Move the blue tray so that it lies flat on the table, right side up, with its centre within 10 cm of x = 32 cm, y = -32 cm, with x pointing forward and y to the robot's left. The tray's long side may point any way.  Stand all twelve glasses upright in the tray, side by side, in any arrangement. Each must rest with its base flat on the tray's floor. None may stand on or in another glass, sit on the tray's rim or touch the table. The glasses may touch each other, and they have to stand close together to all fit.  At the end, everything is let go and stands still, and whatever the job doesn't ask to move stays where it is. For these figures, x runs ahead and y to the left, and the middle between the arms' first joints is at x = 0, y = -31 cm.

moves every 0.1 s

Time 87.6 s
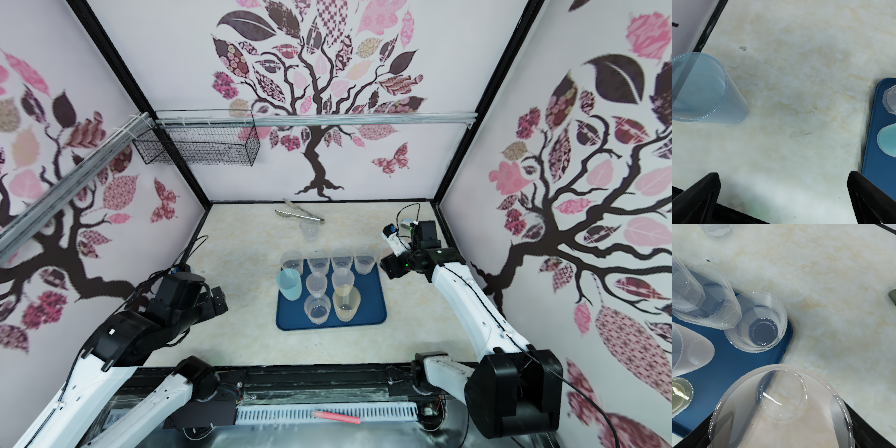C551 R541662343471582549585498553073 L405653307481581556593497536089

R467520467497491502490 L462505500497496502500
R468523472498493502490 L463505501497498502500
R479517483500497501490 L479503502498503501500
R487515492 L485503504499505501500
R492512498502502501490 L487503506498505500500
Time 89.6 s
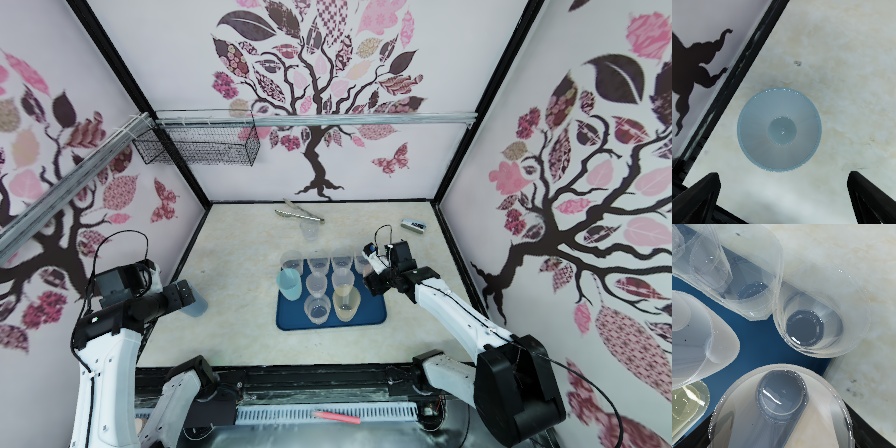C551 R529676337467582546581500559073 L380656311473582551588500547089

R499505493 L502501498
R500502496 L501501498
R500498499 L501501498
R499497500
R499497500
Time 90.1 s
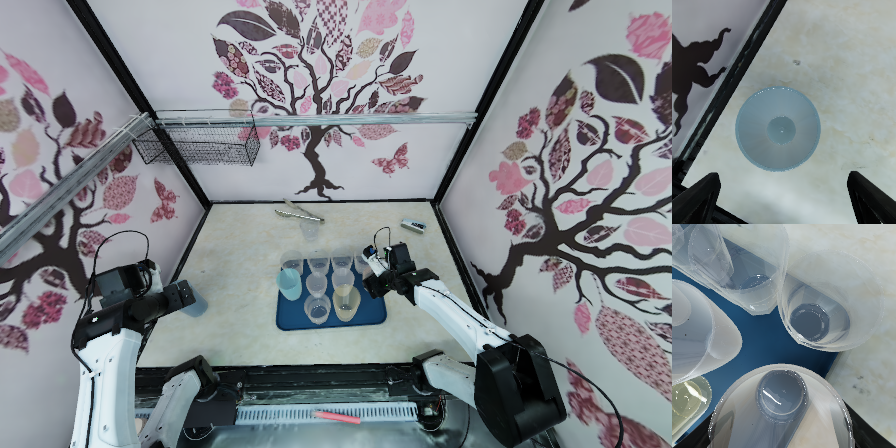C551 R529677336467583545581500559073 L381656310474582550589500546089

R500498500
hold
hold
hold
hold
R498509501 L493511508
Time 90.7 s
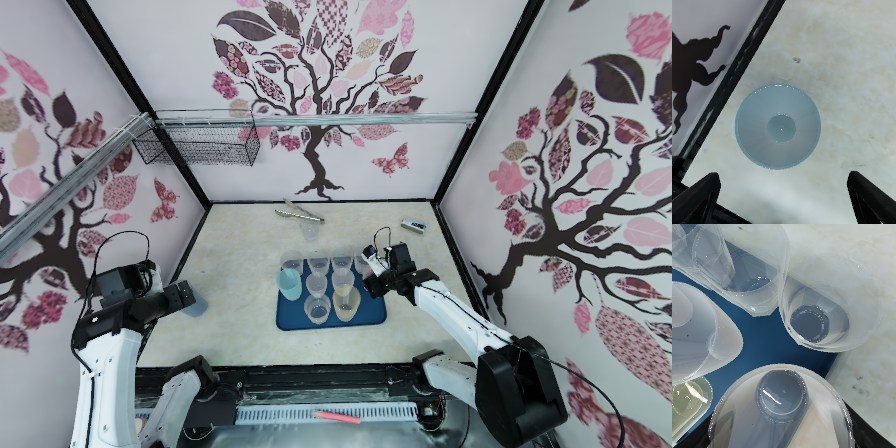C551 R529677336467583545581500559073 L381657310474583550589500546089

R497518503 L486522515
R497518503 L487519515
R496518504 L486521521502501502500
R495515506 L486520527505501503500
R495511506 L488515524506501503500
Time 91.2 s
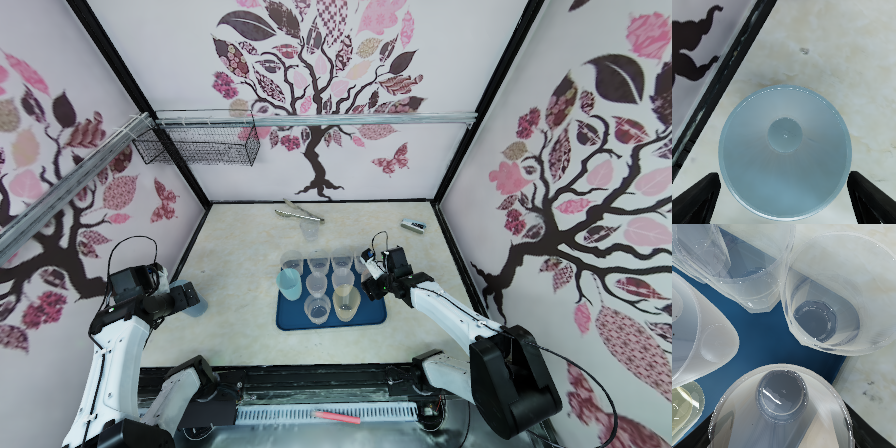C551 R528683336467583545581500559073 L377669314476586545588500548089

R497511504 L489510522506501503500
R497509504 L490505521506501503500
R498507503 L493501517506501503500
R498506502 L495500513504501502500
R499505501 L497497509504501502500
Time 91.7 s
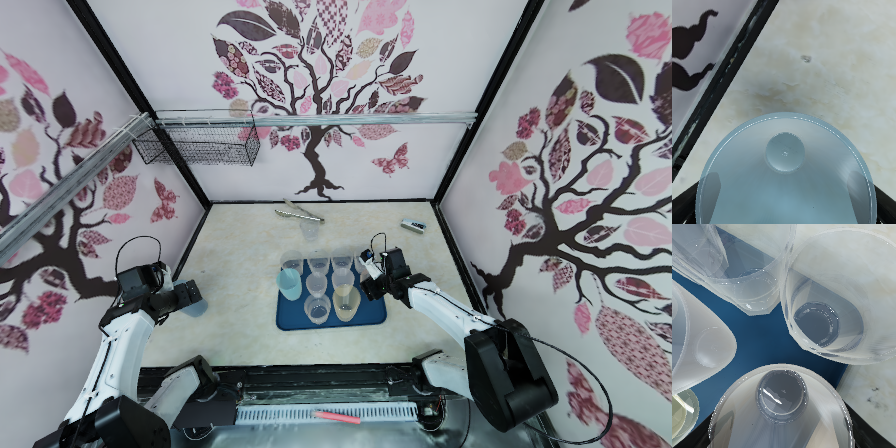C551 R527684337466582546581500559073 L375672318475584548588500547089

R499505500 L498497508503501502500
R499505500 L499497506
R499505500 L499498505
R500504499499500500514 L499499504501500501470
R500502500499500500512 L499499502501500500470
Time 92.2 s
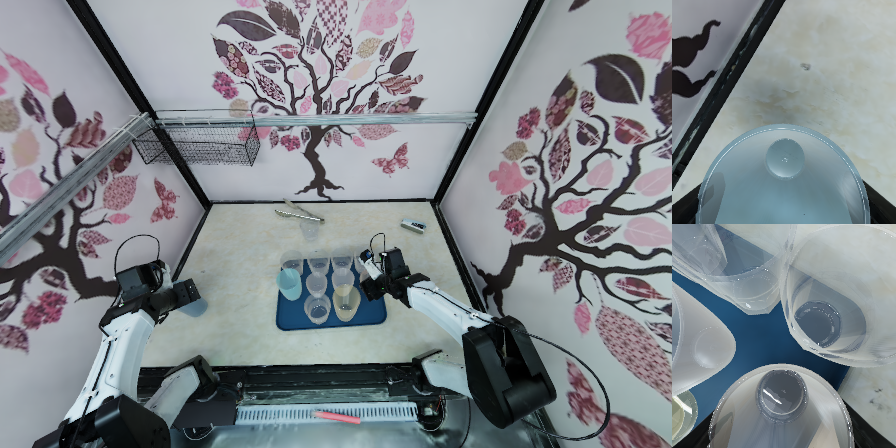C551 R527685337467582546581500559079 L374671319474583550588500547083

R500500500500500500510 L500500501500500500477
L500499501500500500477
R503494496500500500506 L503491500500500500477
R506487492500500500506 L505483500
R511475485 L520473498500505500490
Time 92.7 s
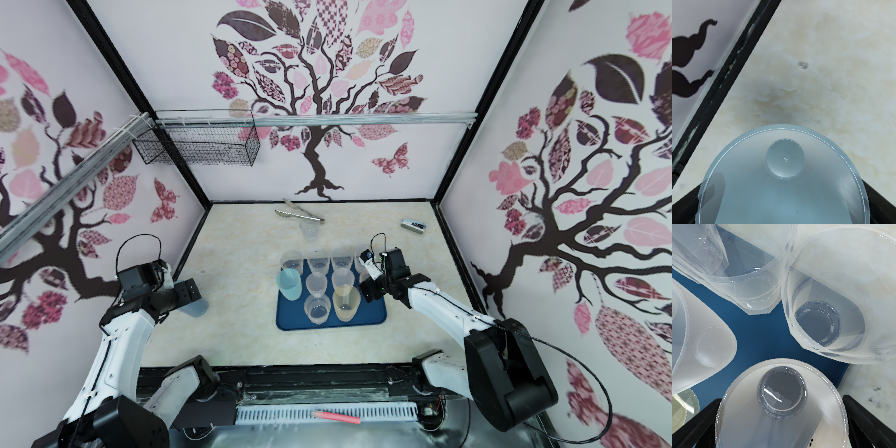C551 R527684337466582546581500559089 L376671319475584549589500546083

R515465479 L533464496501509500490
R514460487 L539461493502511501490
R511459497 L538464489501511501490
R508461504498498500500 L536471485499510500490
R500466511498498501500 L534474483498511500490
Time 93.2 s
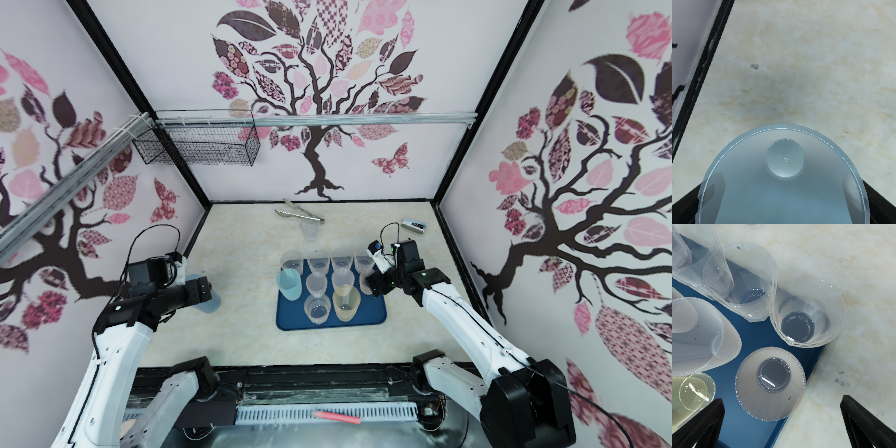C551 R531668337467580550582498557089 L392660318487583555597499526083

R493471517498498501500 L533475482499512500490
R488475520498498501500 L528475482500511501490
R482478523499498502500 L526477482500511501490
R476479525501499503500 L525479483500511501490
R474482525 L523481484500511501490
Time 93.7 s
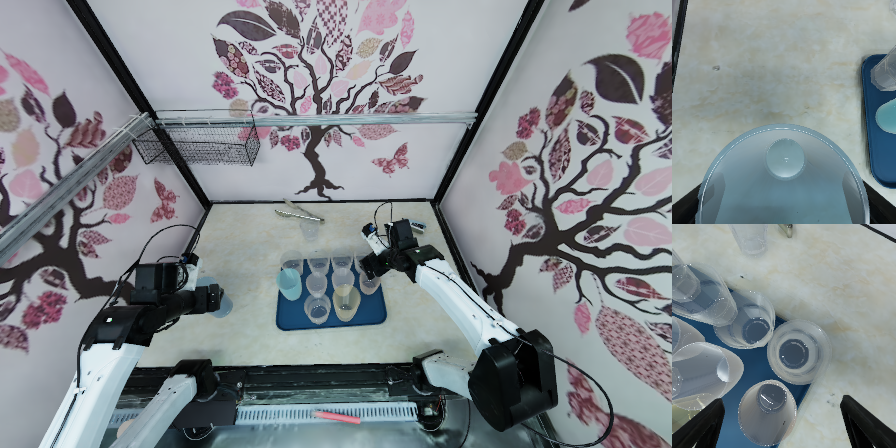C551 R525660346465580548581500559089 L406653313499583556600499504083

R472484527502501503500 L522482485501511501490
R471484530504502503500 L521484485501512501490
R471485530504502503500 L520485486502511501490
R469486531505502502500 L520486488502511501490
R467487532505503503500 L520487489502512500490
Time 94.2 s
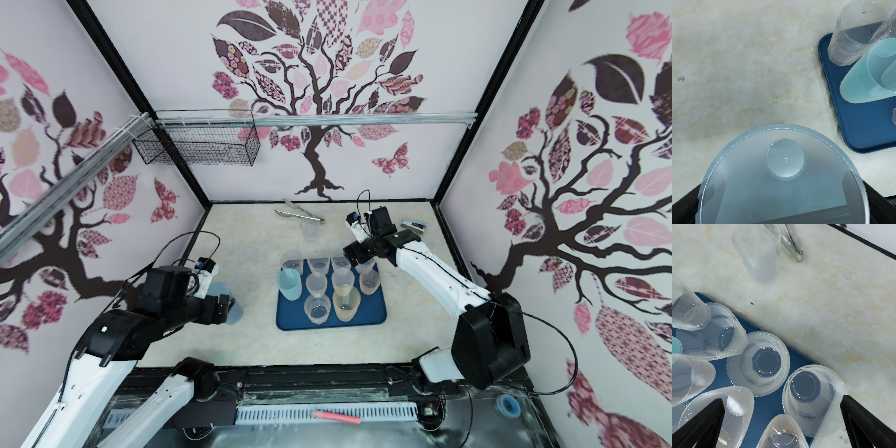C551 R513659356463579549581501559089 L417651308511583554598499482083

R468488530506503503500 L518488491502511500490
R467490531506503503500 L519490492503511500490
R467491532506503503500 L523491493503512499490
R468491532506503503500 L522492495503512499490
R468493533505503503500 L524496499503511499490
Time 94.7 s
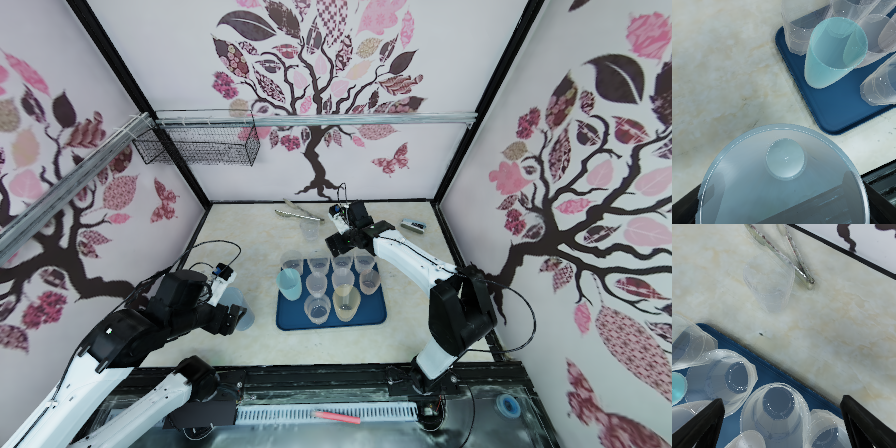C551 R499660366462577551581501559089 L427651304522584550592499461083

R468494533505503503500 L527500502504512499490
R469494533505502502500 L529502504503512499490
R469496533505502502500 L531506508503512499490
R469498534505502502500 L535507511503512499490
R471499533505502502500 L538508512504512498490
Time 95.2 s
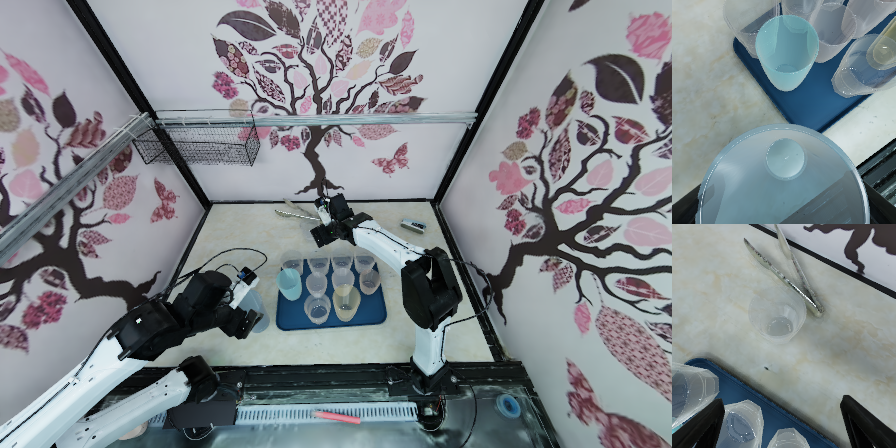C551 R486662377461575554581501558089 L440656304531585543582499443083

R475502531504502502500 L538507513504512498490
R479502528503502502500 L534503514505510497490
R483501525503502502500 L530501515505508496490
R486500522503501501500 L527500512505507496490
R489499516503501501500 L521497509505506496490
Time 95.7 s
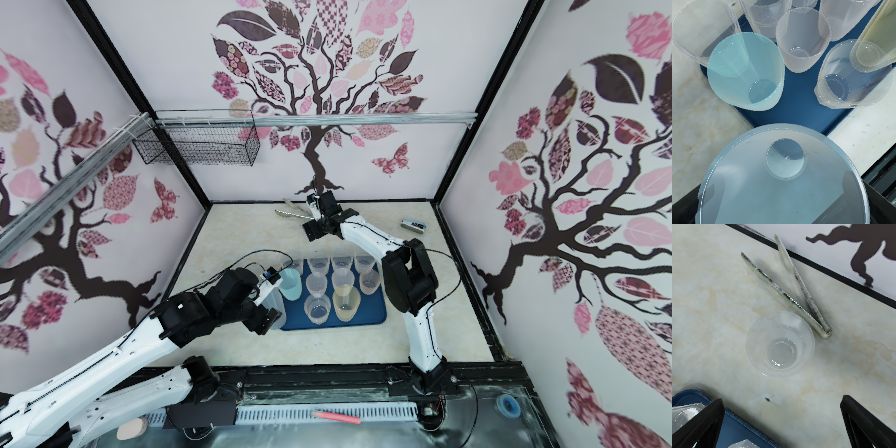C551 R479666386461573555582501557089 L451661308535585540575500434083

R491499514 L518497507504505497490
R493500511 L515497507503503497490
R493500512 L513498506502502498490
R493500511 L512498506502502498490
R493499512 L511498505502502498490
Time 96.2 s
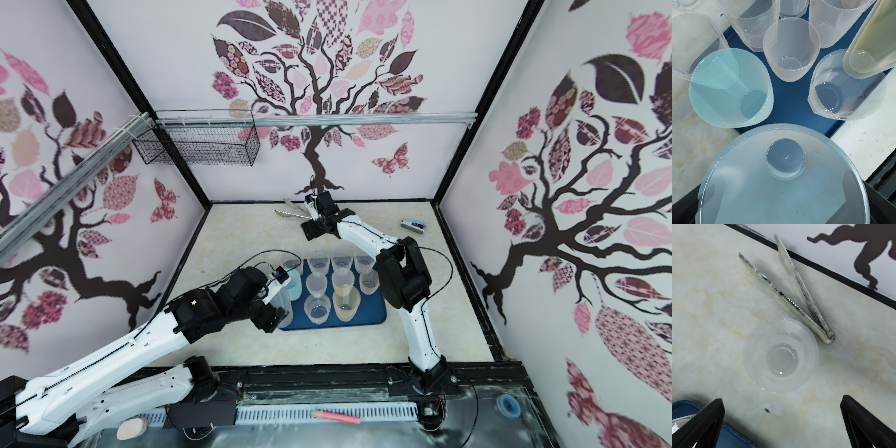C551 R477669388461573555582501557089 L455663310536585539573500432083

R493499511 L511497505503501497490
R494498511 L511497505502501497490
R495497509 L508496504502501498490
R496495507 L505496503
R496494506 L504495502
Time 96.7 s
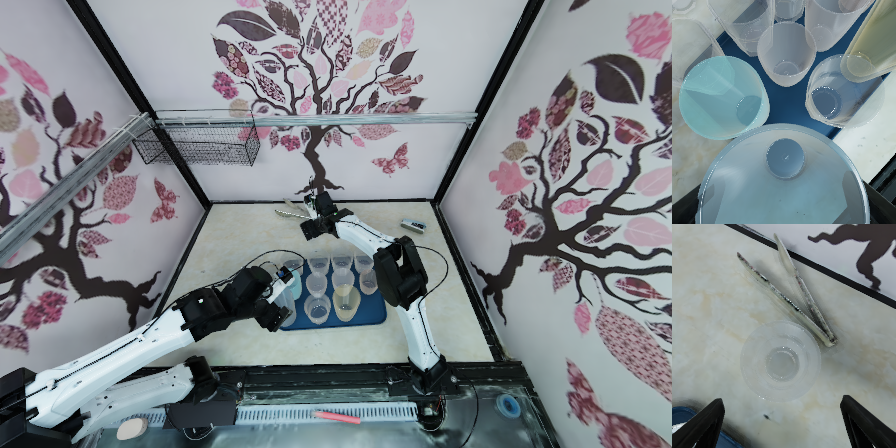C551 R476670390461573555582501557089 L457664310537584539572500431083

R497494506 L503494502502500498490
R497494506 L503494502502500498490
R498495506 L503494502
R499498503 L502494502
L502495502
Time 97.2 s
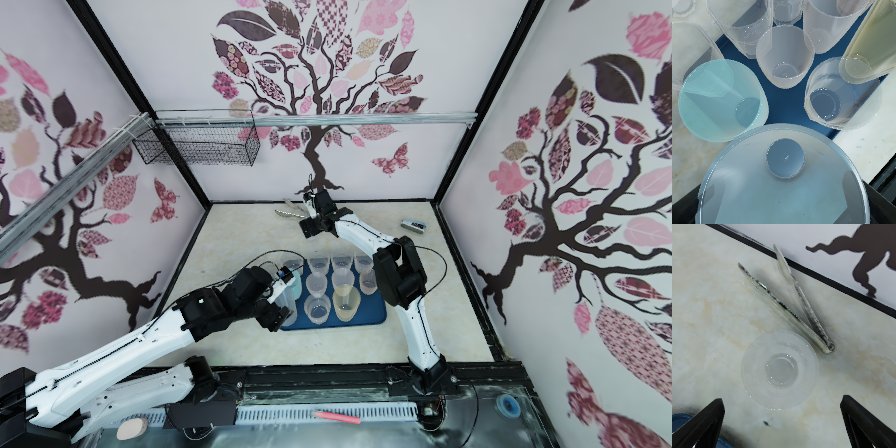C551 R475668391460572557582500557089 L458663311538584539572500430083

L501495502
L501495501
L501496501
L501496501
L501496501
L500497501
L500497501
L501497501
L501498501
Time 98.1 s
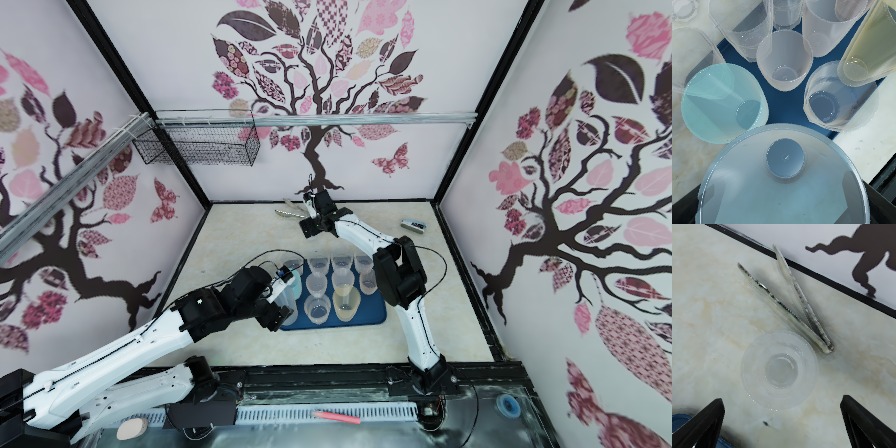C551 R475668391460572557582500557089 L458662311539583540572500430083

hold
hold
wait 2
R495512505 L502509501
R491523510 L504518503
R486533516 L505522504
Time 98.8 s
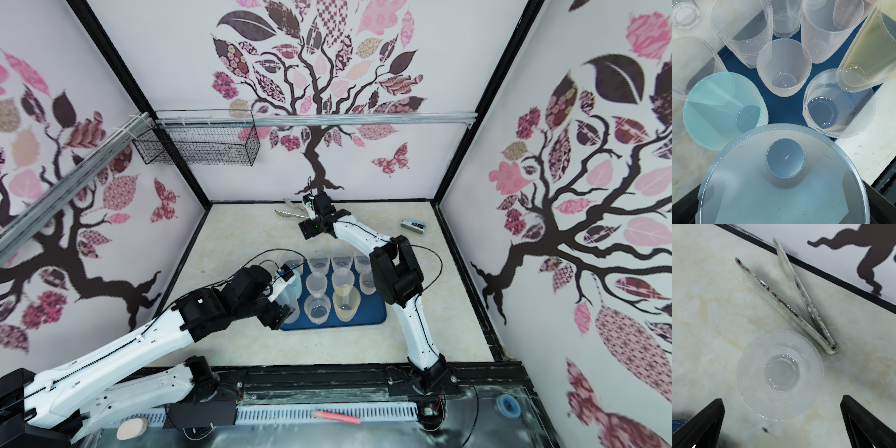C551 R474674393461573556582500557089 L459662312540582541572500430083

R484535520 L503528502
R488518518 L501523500
R490506516503501502500 L501518499
R492497514504501503500 L501515499
R493492513504501503500 L499515498
